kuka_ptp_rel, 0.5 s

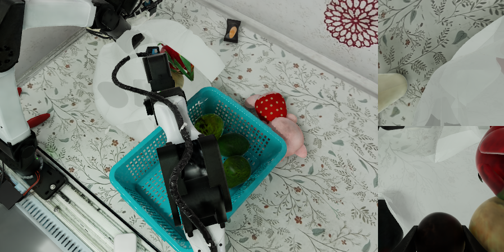R joints 53 140 107 -13 -9 11, 356 212 38, 29 64 -71, 76 -60 -23, 53. L joints 3 109 72 -25 -10 15, 446 352 66, 46 19 -87, -12 -95 -27, 3. Camera 7 -204 795, 38 30 -88, 62 -79 0

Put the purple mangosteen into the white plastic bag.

R: PTP_REL {A1 0.02, A2 -0.18, A3 -0.16, A4 0.14, A5 0.14, A6 -0.16}
R: GRIP(32.1)
L: GRIP(0.0)
